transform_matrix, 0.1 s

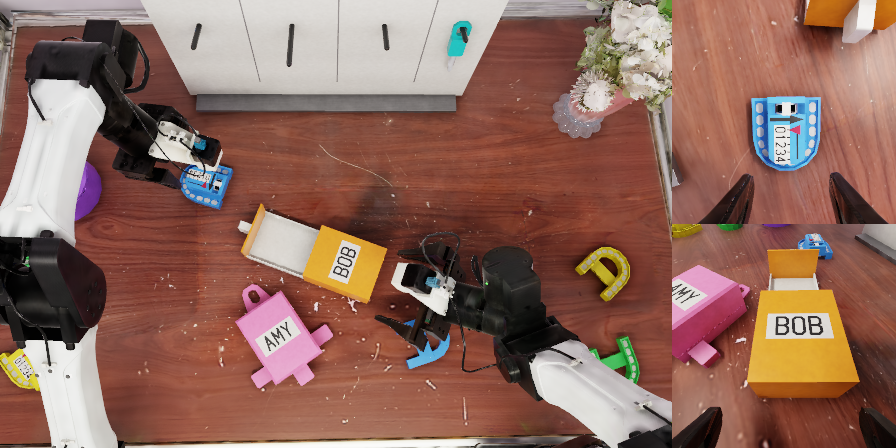R 263 -93 54, 32 82 -48, 93 -38 -2, 95. L 451 226 75, -11 -32 -94, -95 30 1, 53. Camera 159 2 859, 24 -1 -97, -2 -100 1
right matrix: 0.199 0.926 0.320 0.263 0.436 -0.376 0.818 -0.093 0.878 -0.023 -0.478 0.054; gripper: 0.095
left matrix: -0.281 -0.953 -0.114 0.451 -0.897 0.303 -0.320 0.226 0.340 0.012 -0.940 0.075; gripper: 0.053

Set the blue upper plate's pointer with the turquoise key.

right matrix: 0.200 0.926 0.320 0.263 0.436 -0.376 0.818 -0.093 0.878 -0.024 -0.479 0.054; gripper: 0.096
left matrix: -0.280 -0.953 -0.113 0.450 -0.896 0.302 -0.324 0.223 0.343 0.010 -0.939 0.073; gripper: 0.054
